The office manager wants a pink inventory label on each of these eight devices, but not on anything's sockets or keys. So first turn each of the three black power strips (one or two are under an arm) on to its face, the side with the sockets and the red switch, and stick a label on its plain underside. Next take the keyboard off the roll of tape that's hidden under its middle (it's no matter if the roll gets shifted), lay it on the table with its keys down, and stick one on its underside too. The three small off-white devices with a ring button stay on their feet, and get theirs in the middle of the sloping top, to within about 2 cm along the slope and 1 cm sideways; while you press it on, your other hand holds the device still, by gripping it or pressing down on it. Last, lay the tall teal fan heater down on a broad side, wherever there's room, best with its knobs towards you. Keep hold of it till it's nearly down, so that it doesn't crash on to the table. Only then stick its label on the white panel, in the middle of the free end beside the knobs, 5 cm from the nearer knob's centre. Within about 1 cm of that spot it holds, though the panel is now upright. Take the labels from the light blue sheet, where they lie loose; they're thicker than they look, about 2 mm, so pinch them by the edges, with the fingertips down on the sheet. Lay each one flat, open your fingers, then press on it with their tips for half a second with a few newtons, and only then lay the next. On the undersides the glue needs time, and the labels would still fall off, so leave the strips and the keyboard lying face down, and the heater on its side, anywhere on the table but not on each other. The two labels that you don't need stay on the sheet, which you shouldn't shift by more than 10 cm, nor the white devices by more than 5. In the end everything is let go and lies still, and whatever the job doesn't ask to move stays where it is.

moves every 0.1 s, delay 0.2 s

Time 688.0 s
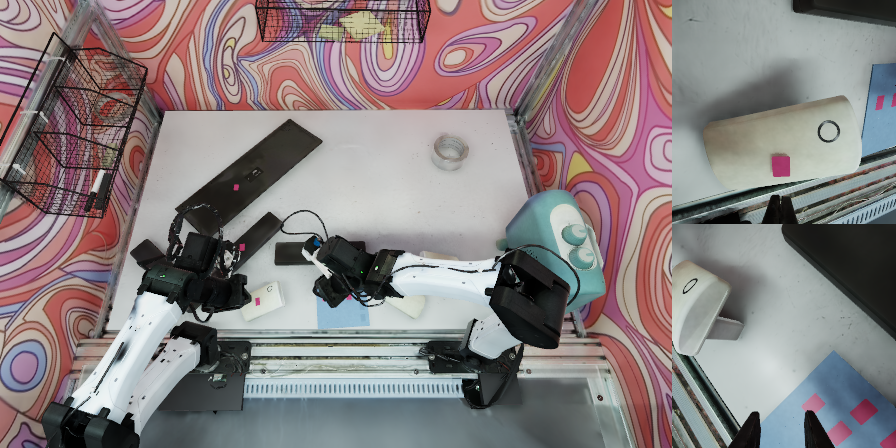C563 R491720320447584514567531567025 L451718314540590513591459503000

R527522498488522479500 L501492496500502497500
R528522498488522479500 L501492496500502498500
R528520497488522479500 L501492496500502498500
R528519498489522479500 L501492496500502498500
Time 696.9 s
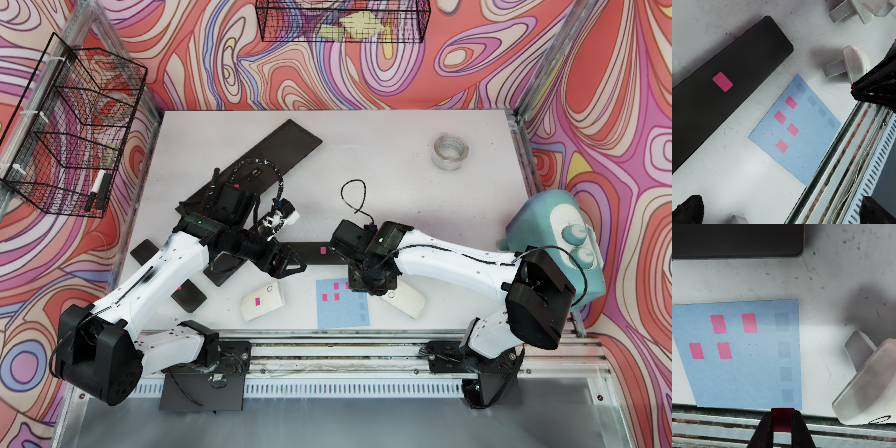C563 R518716319490599506599510498011 L480704332568573501555449434085

R522478490501504510491 L544496506516526484500
R521484490500503510491 L544498503516526483500
R520488490501503511491 L544499501517526483500
R520494490501502511491 L543500499517525482500
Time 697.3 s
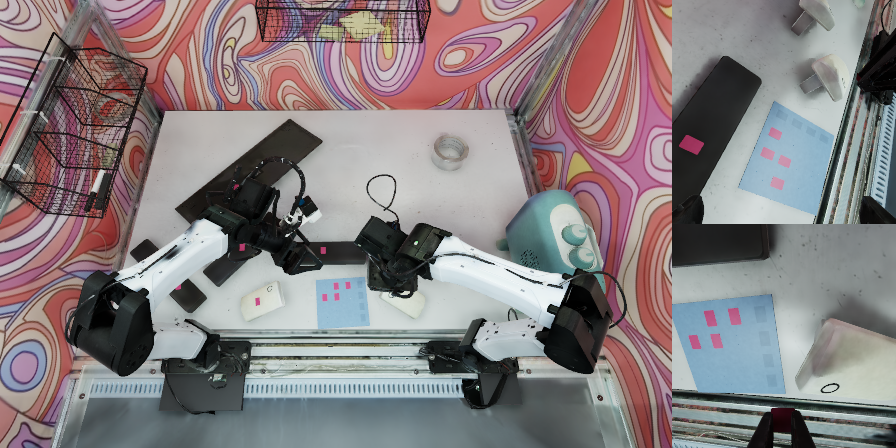C563 R527710318483598510598518492011 L491705334575566493534453418085

R519496490502501512491 L543501497517525482500
R516499492502501513491 L542502495516525481500
R514502493503501513491 L541502493516525481500
R511505495503500513491 L539503490516525480500
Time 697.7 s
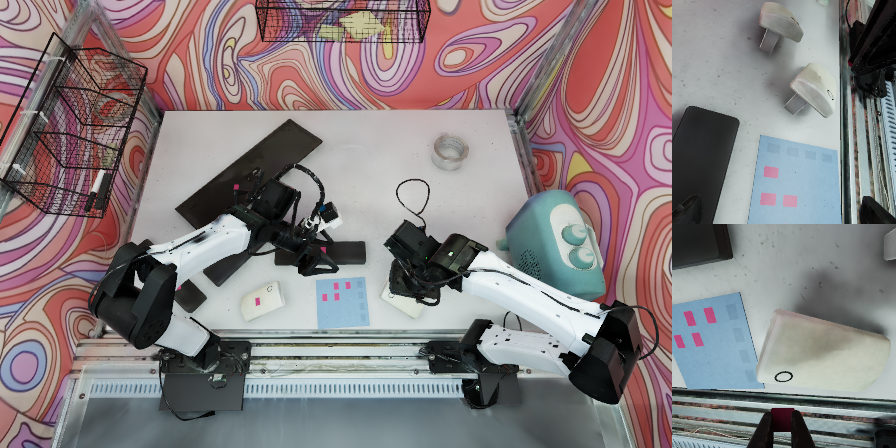C563 R537711315478597513596524485011 L502709334580558484510462408085

R508506496504499513491 L537504487516525480500
R504506498505498513491 L536505484516524479500
R501505499505498512491 L535506482516524479500
R496503501505497511491 L531508481514522480500
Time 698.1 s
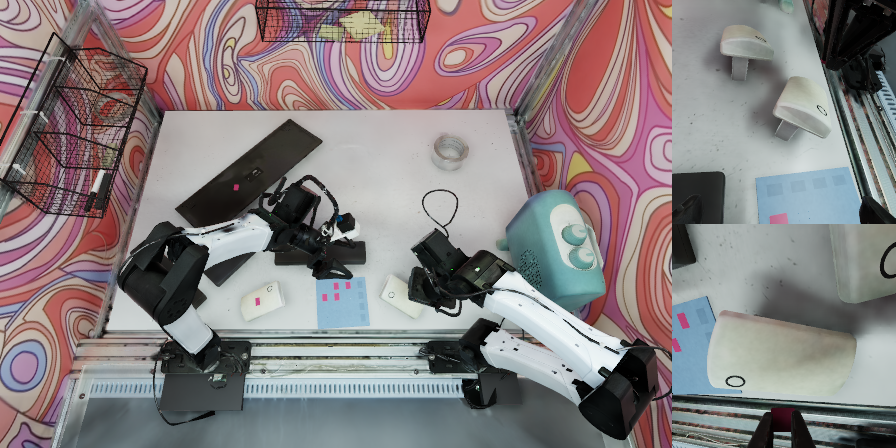C563 R545716313472595516593531480011 L512713332583550474486474405085

R491500503504496510491 L527508482512519482500
R488497503504495509491 L522507484510516485500
R488495504504496508491 L518504485508514487500
R488494504504496507491 L515504487505511489500
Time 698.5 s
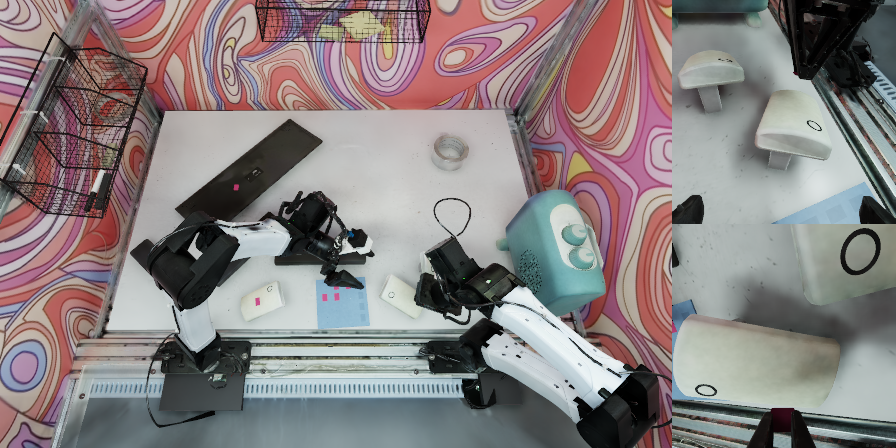C563 R548720312467593519591536479011 L521718328584542465467488407085

R488494504504497507491 L512504489503508492500
R488493504504497507491 L509505489502507493500
R488493504503497507491 L507506489501506495500
R488493504503497506491 L506507488500506496500
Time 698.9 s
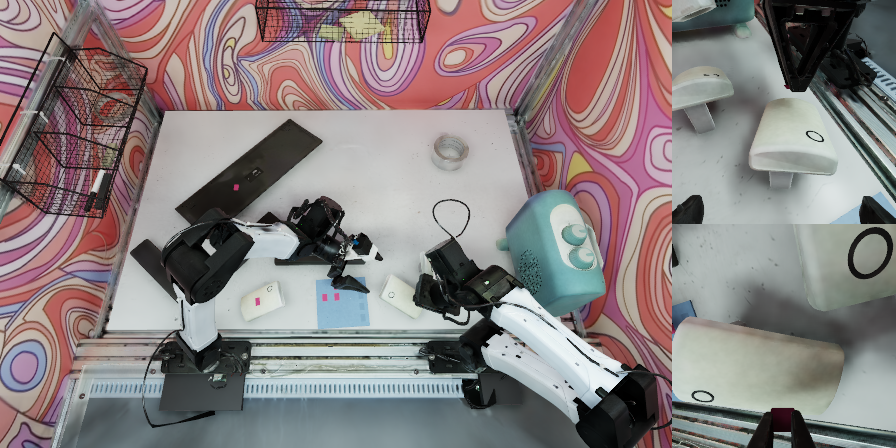C563 R547722313466592519590538480011 L524720326584539462460496408085

R488493503503497506491 L506509487499505497500
R488494503503497506491 L505509487498505497500
R489493503503497506491 L503507489498505497500
R489491503503497506491 L501506490497504498500
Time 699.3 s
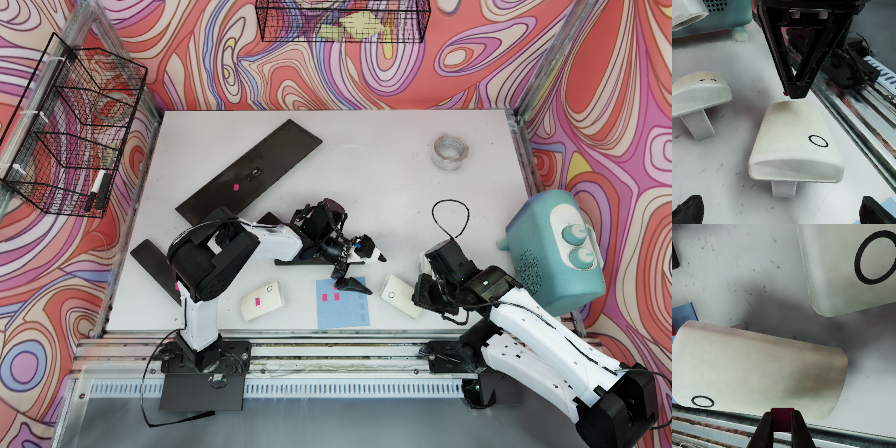C563 R547723313465592520590538480011 L526721326584537461458499409085

R490491502503497505491 L500505489497504499500
R490491502502497505491 L499504489497504499500
R490491502502497505491 L499505488496504499500
R491491502502497505491 L499505489496504499500
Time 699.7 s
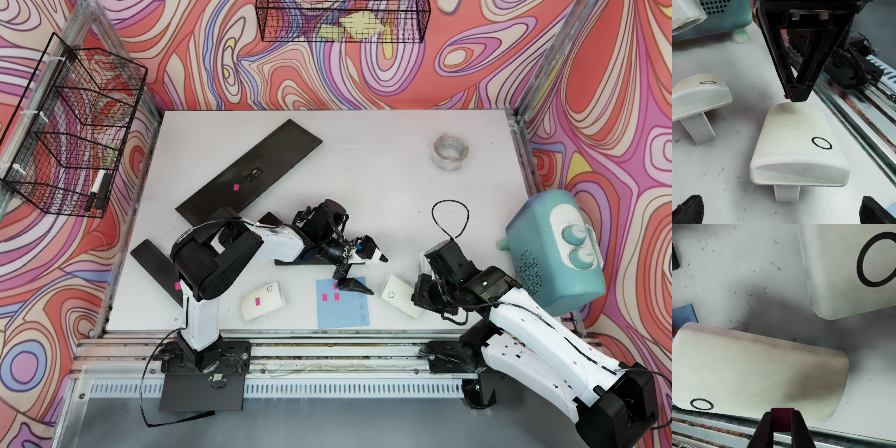C563 R547723313465592520590539480011 L527722326585537461458501409085

R492492502502498504491 L499505489497504500500
R494493502502498503491 L498504491497503500500
R496494502 L498502494
R498495502 L498502497
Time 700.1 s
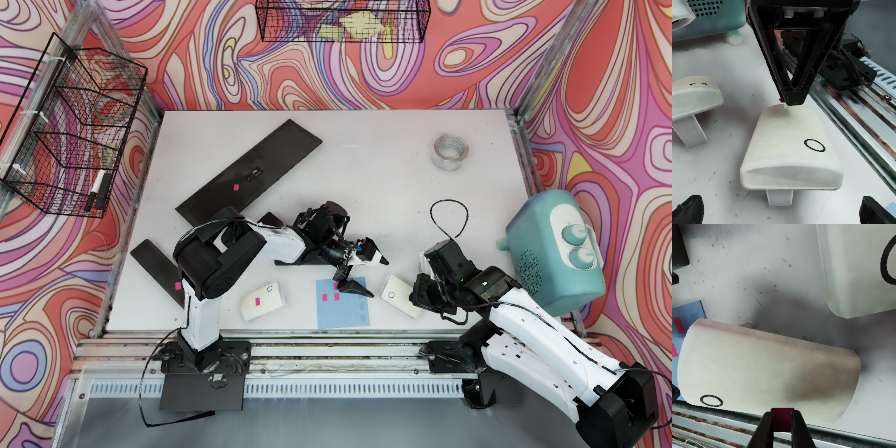C563 R545722313462591519589541482011 L527723324584535459456499410085

R499497502
hold
hold
hold
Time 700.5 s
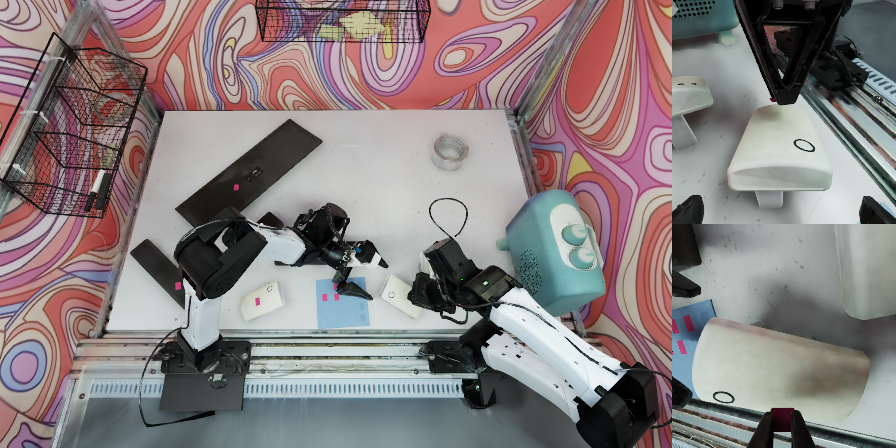C563 R544721314461590520589543483011 L527723323583534457455498411085

R500501501 L507502498
R500502501 L513504495500499500500
R499502501 L517504493
R499503501 L517504496501497500500
R499504501 L515503501502496500500
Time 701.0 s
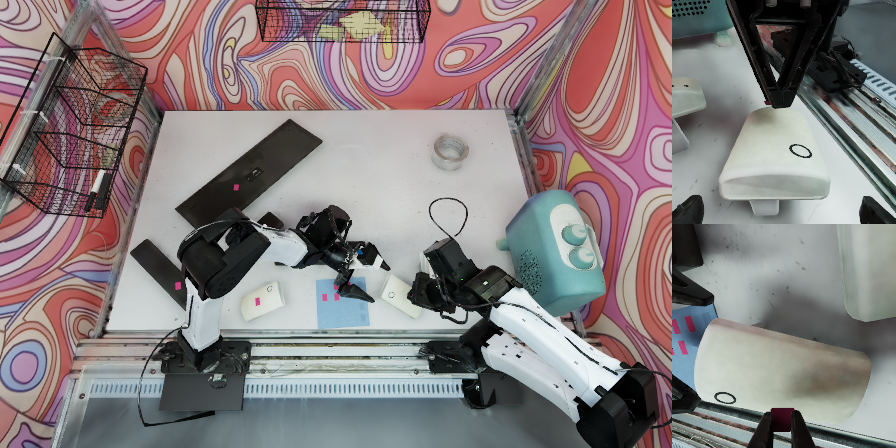C563 R544721314460590520589543483011 L528724321583534455453497412085

R499505500 L513503504503495501500
R500506500 L511504505503495501500
R500507499 L511503505503495501500
R501508498 L509503506502496500500
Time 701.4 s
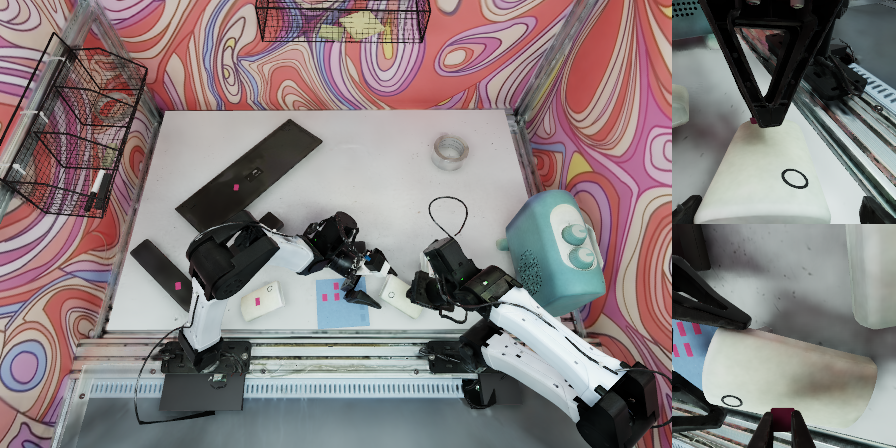C563 R543721315459589522588544484011 L532725318583534455453497412085

R500510498 L507502507502496500500
R500512499 L506500508502496500500
R501512498498502498491 L505499507503496500500
R503512497498502498491 L505499507503497500500
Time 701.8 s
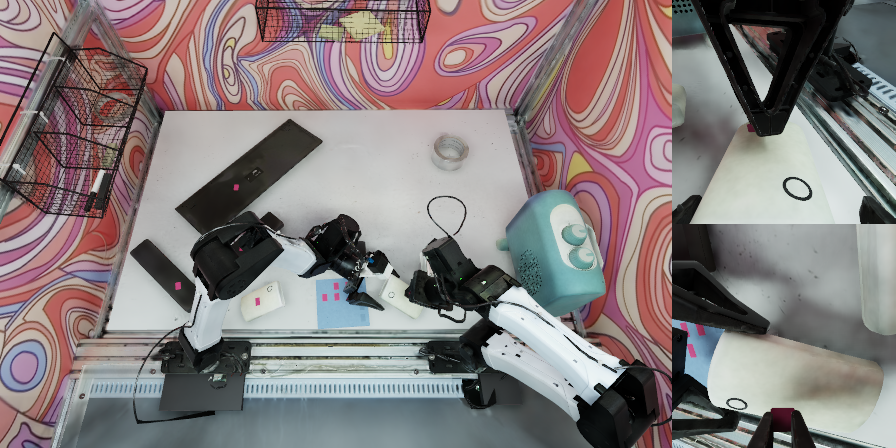C563 R542720316459588522588545485011 L533726318583534455454496411085

R504510497498502498491 L504499507503497500500
R504510497498502498491 L503499506502497500500
R505510497497502498491 L503498504502498500470
R505510497498502498491 L503498503501499500470
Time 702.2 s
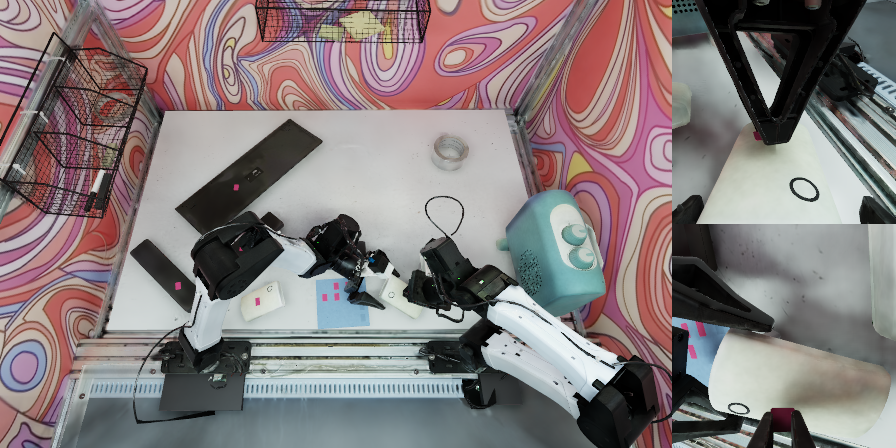C563 R542721316458588522588545486011 L534726318583534457455497411085

R505508497498502498491 L502498501501500500484
R503505498 L501498501500500500491
R501502500 L501498500500500500491
L500498500500500500491
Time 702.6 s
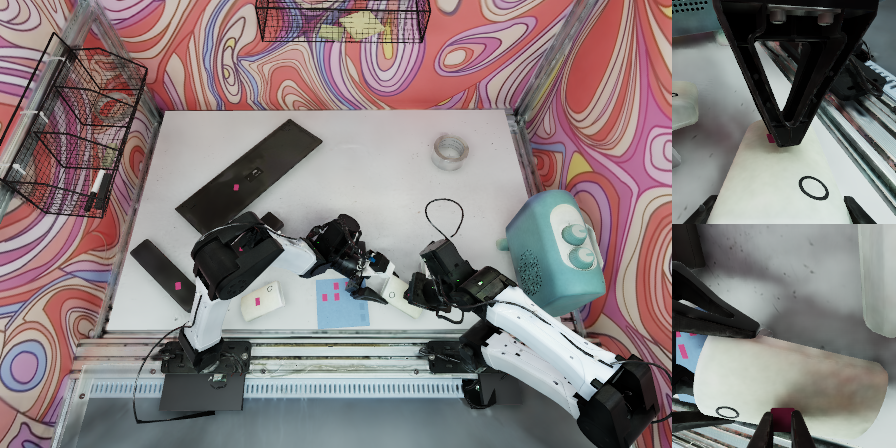C563 R542723315459589521588544484011 L534727319584535459457498410065

L500498500
L500498500
hold
hold
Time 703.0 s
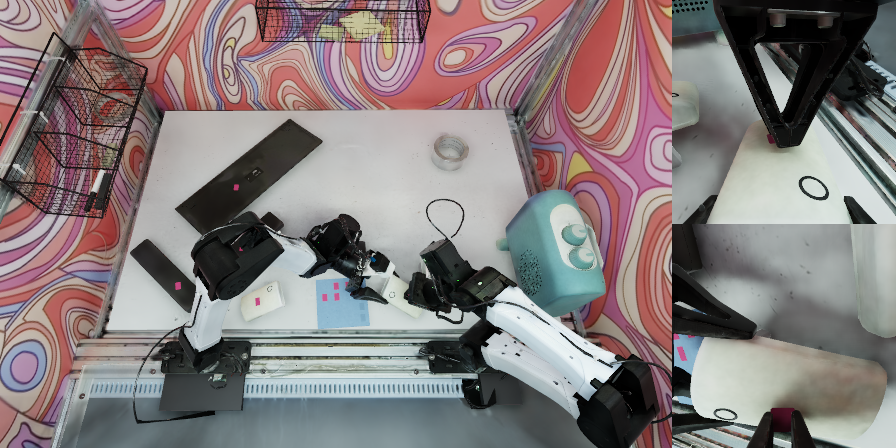C563 R543723315460589521588544483011 L535727319584535459457498410065

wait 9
R502502500
R504504500
R503505500
R501504502
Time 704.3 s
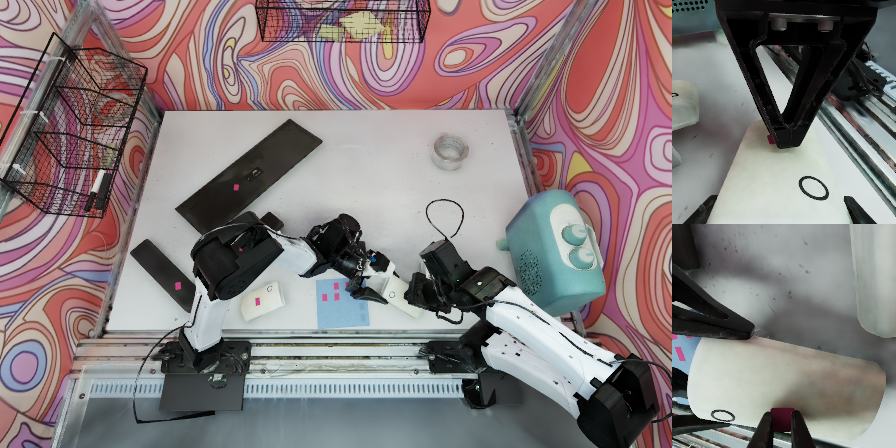C563 R543724315460589521589543483011 L535726319584535459457498410065

R500500500500500500491
hold
R500499500
R501498500
R501498500
R501498500500500500514
R501499500499500500512
R501499500499500500509
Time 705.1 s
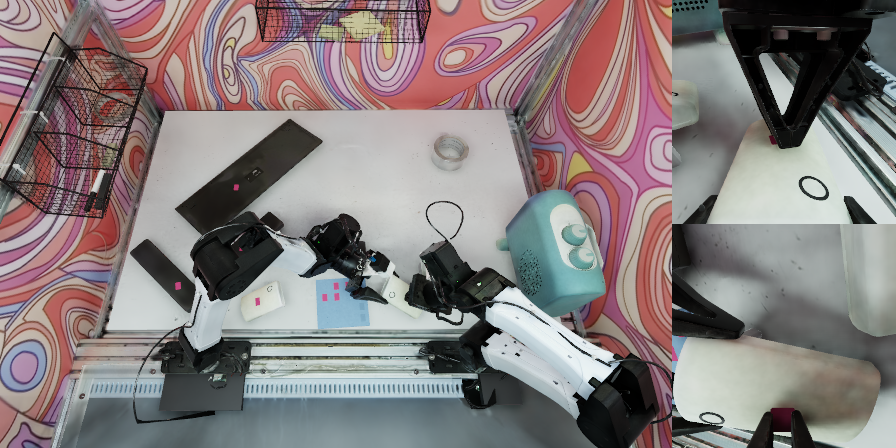C563 R543725314461590520589543483011 L534726319584536459457498410065

R501498500
hold
hold
R502494499
R504489498
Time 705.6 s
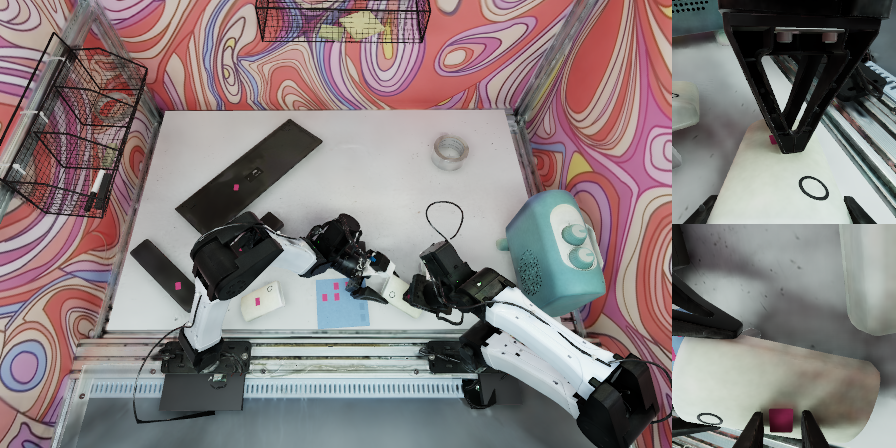C563 R543725314461590520589542483022 L535726319584535459457498410065

R502489499
R501492499
R499495499
R499496500
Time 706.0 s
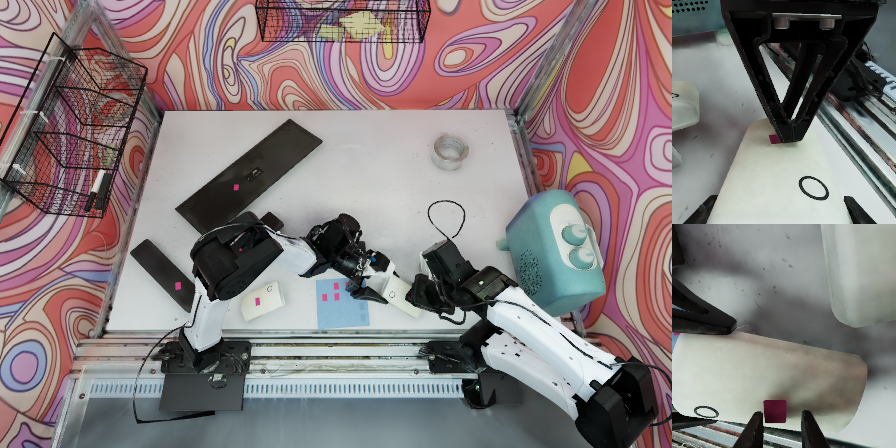C563 R545724314462591519590541482022 L535726319584535459457498410065

R498495501
R498495501
R498495501
R498497501
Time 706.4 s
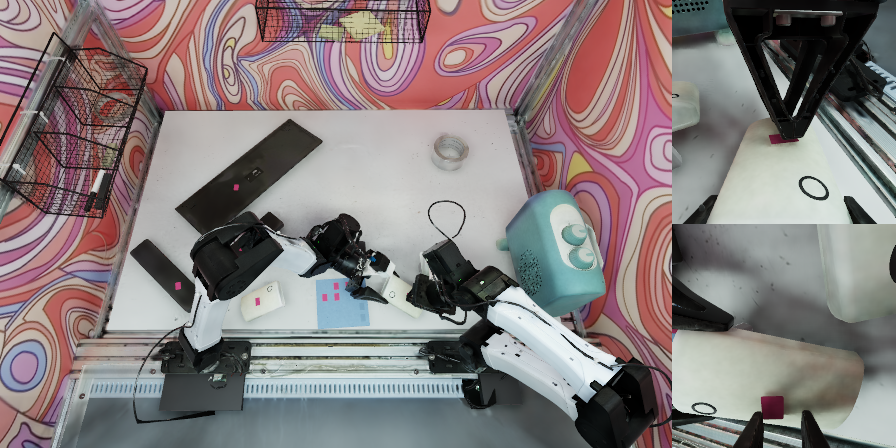C563 R545724313463591518590540482022 L535726319584535459457498410065

hold
hold
hold
R500500500501500500479
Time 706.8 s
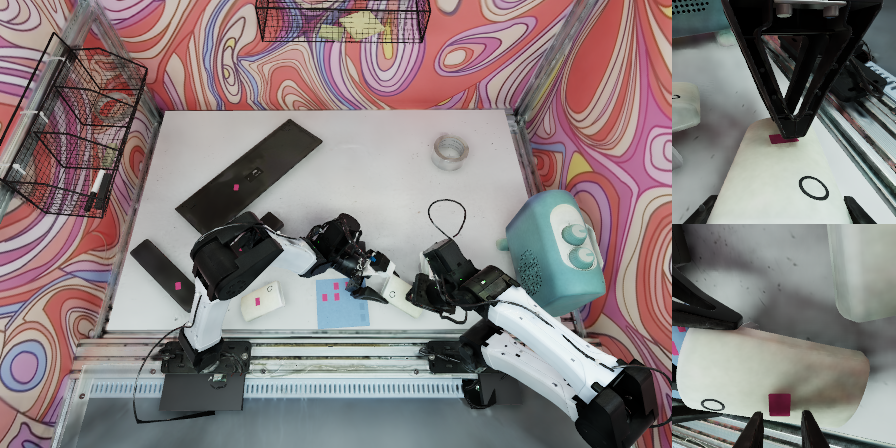C563 R545723314462590519589542483022 L535726319584535459457498410065

R499501500501500500479
R499502500501501500494
R500502501
R500502501
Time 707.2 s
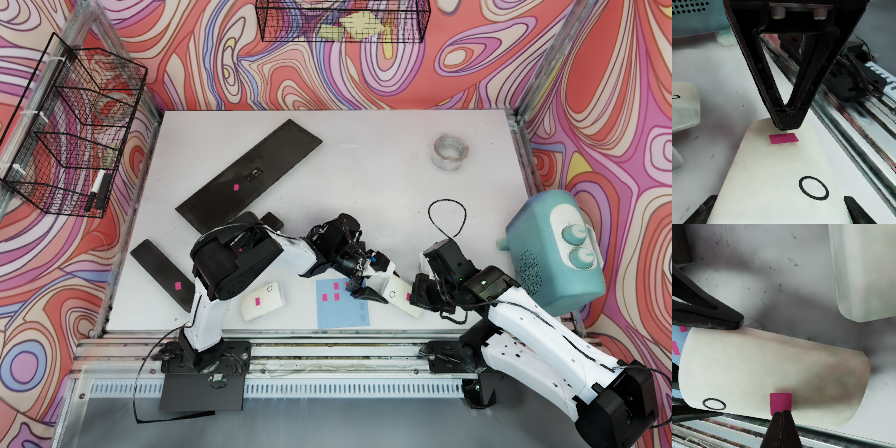C563 R545723314461590519589542483000 L535726319584535459457498410065

R500502501
R497509501
R495513501
R495516501
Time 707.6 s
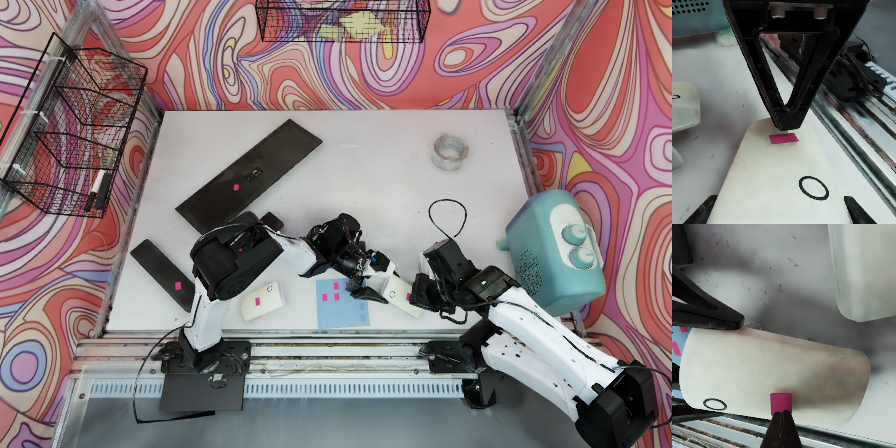C563 R544723314461590519589542482000 L535726319584535459457498410065

R497513502
R498510502
R499509502
R499508501
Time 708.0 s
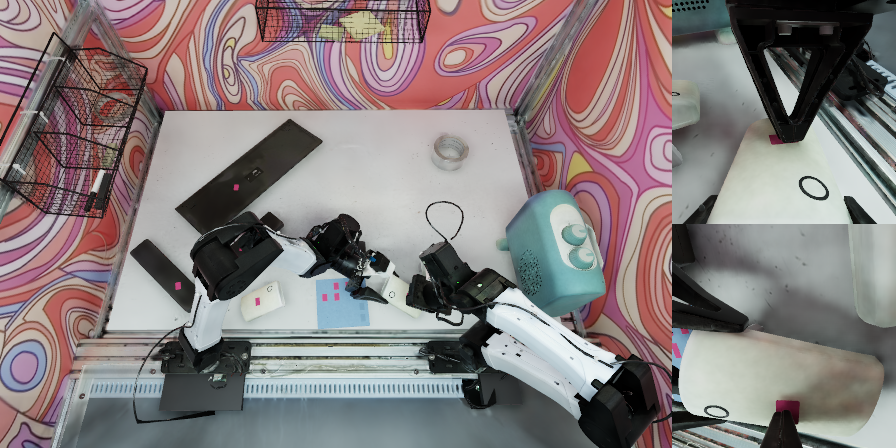C563 R543724314460589520589543483000 L534726319584536459457498410065

R500508501
R500507501
R500507501
R500507501
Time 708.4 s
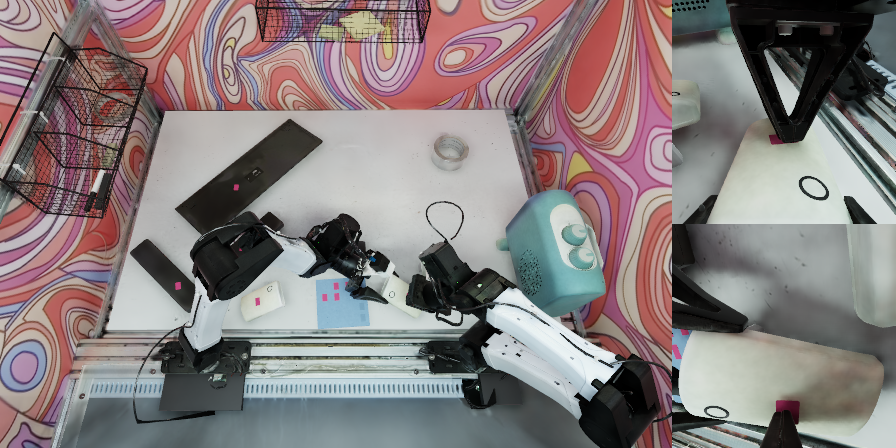C563 R543724314460589520588543483000 L534726319584536459457498410065

R500506501
R501506501
R501505500
R501505500
R501505501
R501505500
R501505500
R501505500
R500500500
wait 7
L500496500500501499522
L501493500500501499522
L501494500500500500515
hold
L498506502500498503500
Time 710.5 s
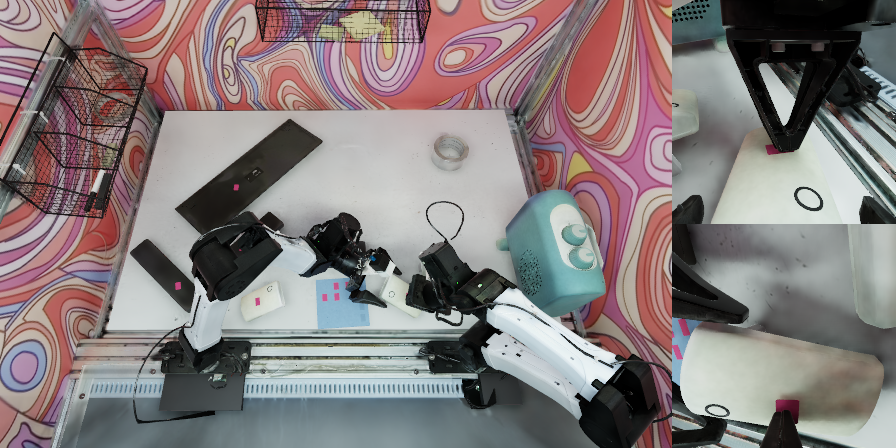C563 R543724314460589521588543483000 L535724319584533457455499411086

L497509503500497504500
R504492498 L497509504500497504500
R507483496 L497509504499497504500
R508469496 L494502505500497504500
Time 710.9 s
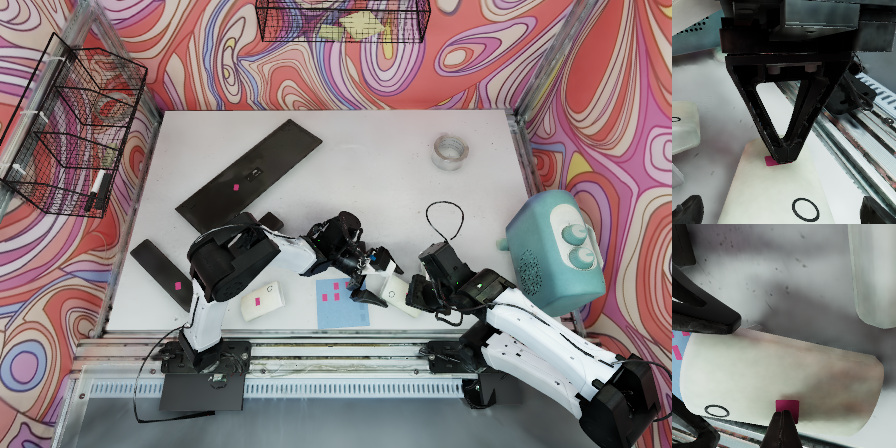C563 R543724314460589521588543482000 L535722318584532456454500411086

R508458495499498499500 L491494507500497504500
R507465495 L492491505500498503500
R505463493497497497524 L484483513501496501500
R504459492496497495524 L477480520501495501500
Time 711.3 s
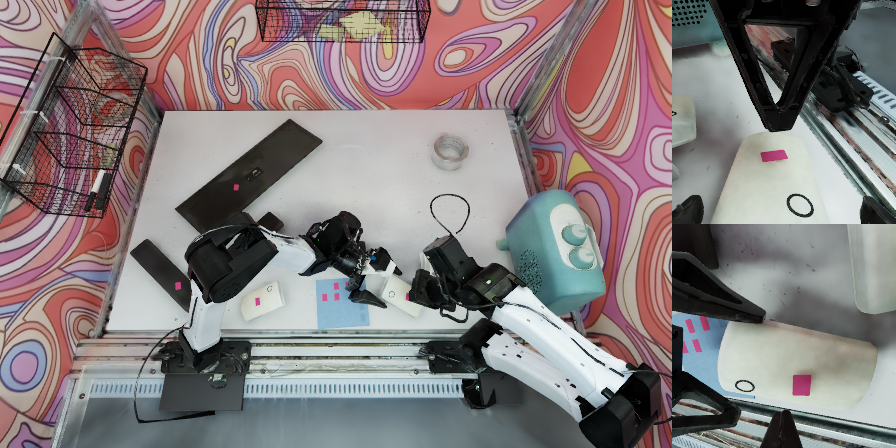C563 R543715315460589522588544483000 L534722318583534456454497411086

R499452495496497495517 L470483526501492501500
R497453495496497495500 L467489525500492502500
R499461493495498494500 L467497521498493502500
R497464494495498492500 L466504522497492503500
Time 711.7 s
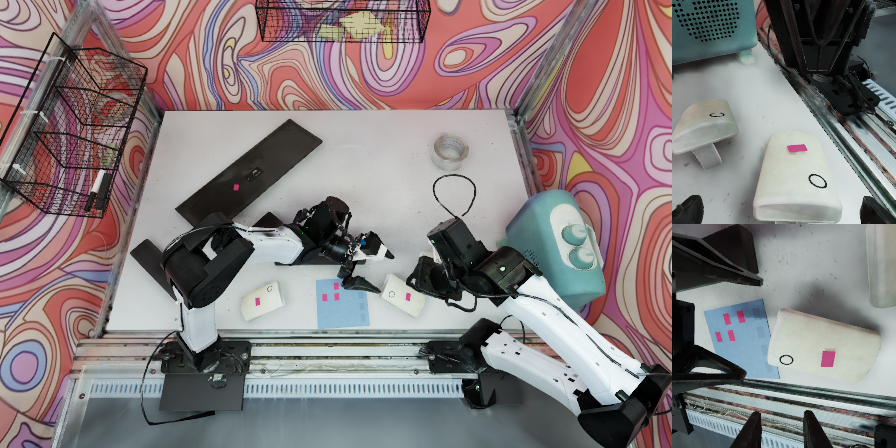C563 R542700316460589522589543486024 L529713326587534464461501408086

R493464497495498491500 L465505524497491502500
R491465499495497491500 L465504525498490501500
R485478502494496489500 L466503525498490500500
R480490504494495486500 L466502525499490500500
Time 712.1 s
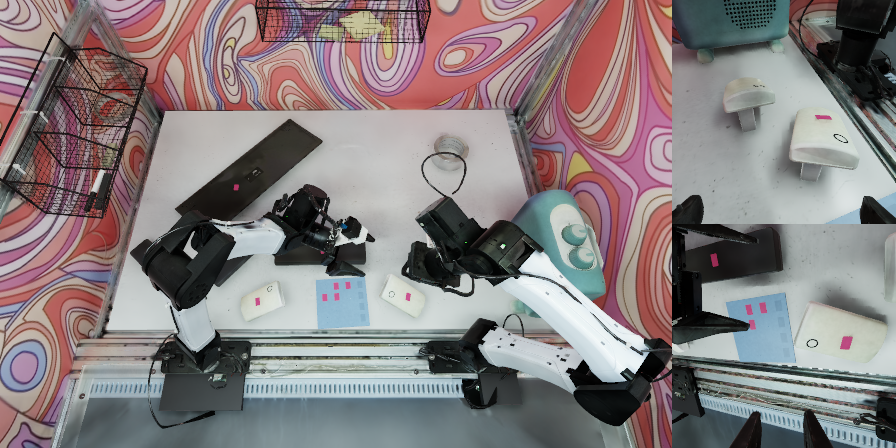C563 R537686317464592518592538489024 L519712336590535474473499404086

R475496505494494485500 L466501526499490500500
R485498503496496489500 L476502516499494500500
R486506504496497489500 L477502515498494499500
R485512505496496489500 L475503517498493499500
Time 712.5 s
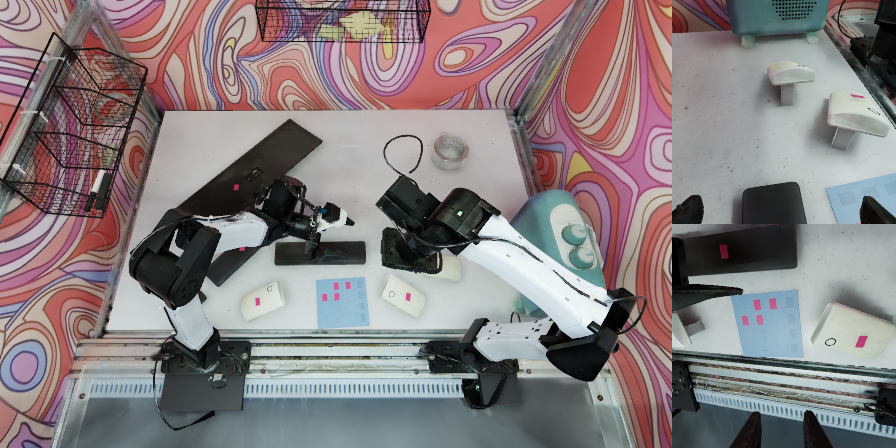C563 R526683320475596510596526494024 L509712347593536487486499401086

R475518508496494487500 L469502523498491499500
R482515506497495490500 L475502518499493500500
R487520505498496492500 L476502516499494500500
R490523505499497494500 L475501519499493499500
